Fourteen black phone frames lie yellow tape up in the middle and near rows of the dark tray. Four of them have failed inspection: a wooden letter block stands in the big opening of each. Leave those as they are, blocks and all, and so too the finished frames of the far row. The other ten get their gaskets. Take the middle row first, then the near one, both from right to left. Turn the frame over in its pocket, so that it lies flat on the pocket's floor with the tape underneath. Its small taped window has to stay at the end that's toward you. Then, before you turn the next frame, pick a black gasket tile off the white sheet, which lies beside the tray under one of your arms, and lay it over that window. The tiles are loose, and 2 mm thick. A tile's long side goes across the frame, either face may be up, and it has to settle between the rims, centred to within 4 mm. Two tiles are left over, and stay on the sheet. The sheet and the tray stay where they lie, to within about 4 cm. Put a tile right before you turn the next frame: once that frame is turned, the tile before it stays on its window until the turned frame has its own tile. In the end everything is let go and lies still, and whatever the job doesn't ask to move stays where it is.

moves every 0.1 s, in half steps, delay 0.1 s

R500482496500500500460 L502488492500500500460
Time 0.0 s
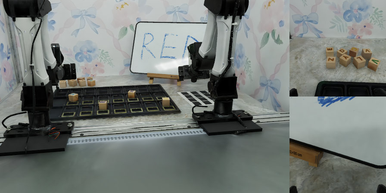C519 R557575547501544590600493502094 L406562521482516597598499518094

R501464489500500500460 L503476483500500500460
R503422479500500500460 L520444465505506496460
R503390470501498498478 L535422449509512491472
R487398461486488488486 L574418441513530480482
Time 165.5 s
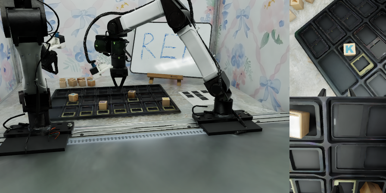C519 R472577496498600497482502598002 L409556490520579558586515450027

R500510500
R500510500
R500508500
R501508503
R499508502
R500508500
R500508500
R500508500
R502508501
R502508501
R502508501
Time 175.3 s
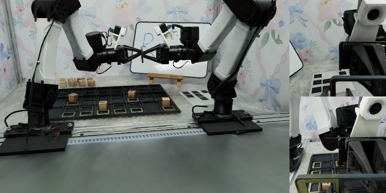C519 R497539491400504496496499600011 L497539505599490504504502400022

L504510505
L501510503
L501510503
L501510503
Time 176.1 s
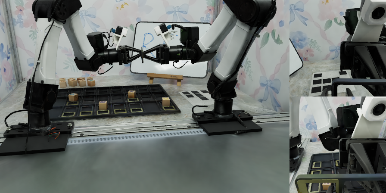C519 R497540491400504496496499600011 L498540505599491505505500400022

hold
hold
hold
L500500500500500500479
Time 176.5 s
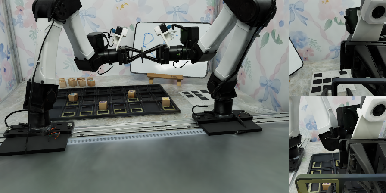C519 R497540491400504496496499600011 L498540505599491505505501400022

L500500500500500500479
L499500497500500500493
L500500496
L500500496
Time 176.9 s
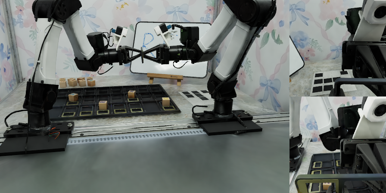C519 R497540491400504496496499600011 L498540506599491506506501400005

L500500496
L500500496
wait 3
R500500500500500500521
R500498500500500500521
R500498500500500500518
R500498500
hold
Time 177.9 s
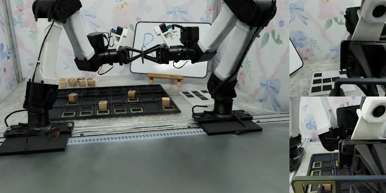C519 R497539491400504496496499600031 L498540505599491505505500400005

hold
R519500499
R537500500
R571508503493508496500
R594522500483516493500
R591546498467530486500 L500506500493494505496
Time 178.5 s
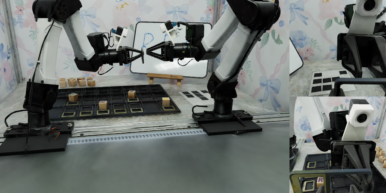C519 R507536495400503506506496600031 L498540505599491505505500400005

R575568496451540482500 L505516496486488508496
R561584502439548478500 L507528492479480518496
R563598515432556474500 L513534493473474524496
R570608526426562468500 L514544496470470538496
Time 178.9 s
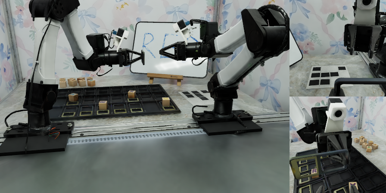C519 R518539495404511528529508596031 L499543502599498511511492401005

R574610528423564466500 L513558501466466548496
R578600525427560462500 L511572501467468559496
R580590522431558459500 L509580500467470567496
R583590519433554456500 L506580501471476576496
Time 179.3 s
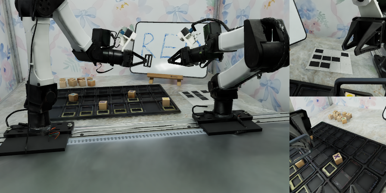C519 R529550501421537549560528575031 L502550500594524522527482405005

R585594516431550452500 L501576498476482580496
R589594513432544450500 L497574494480488585496
R592590512434540447500 L492576489482494589496
R593584511434532445500 L488586484483502591496
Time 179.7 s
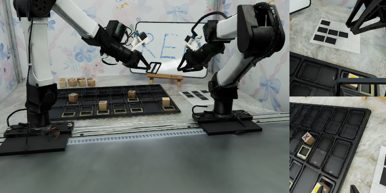C519 R541561506446570547582532547031 L505555500579557524538487408005

R592578508436528442500 L484596480483506596496
R590572507439520441500 L476594477486512595496
R589568504441516442500 L474582476488518594496
R584560501446510445500 L472570477491522589496
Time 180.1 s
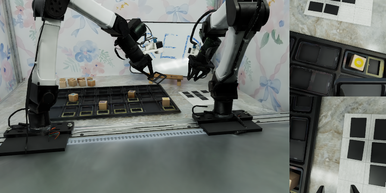C519 R553572510474593526594519528031 L507565498550585516535497406005

R580556497449506448500 L472564477493524586496
R563562489457502458500 L467570477495526579496
R549568486466500467500 L466576479494526572496
R531566481477498480500 L466582483494518556496
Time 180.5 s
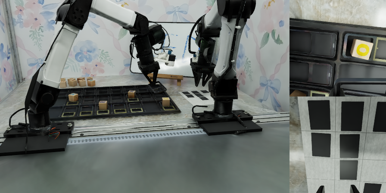C519 R562580512495600506597503524031 L508574496519598511522507403005

R518556485486498488500 L467582489496512539496
R508546486491498495500 L473568494498506524496
R505540482492500498500 L485556498498502515496
R504532481491500500500 L493548501500502509496
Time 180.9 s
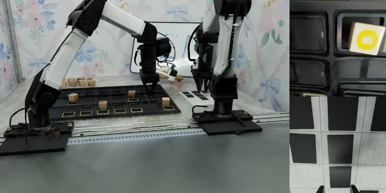C519 R564585513500600504597499524031 L505582495505600508516507402005

R503526479491500500500 L496544500501500507496
R503522479489500499500 L495536497499500506496
R503522474489500499500 L497528498499500506496
R503522474488500498500 L498524499499500506496
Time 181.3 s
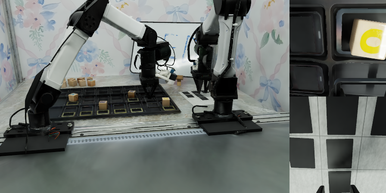C519 R564586514500600505597499524031 L505585495505599509516508402005

R501522473488500500500 L497524498499500506496
R501518478489500499500 L497524498498500508496
R500510484493500501500 L495524497498500508496
R499502493 L497520496497500505496
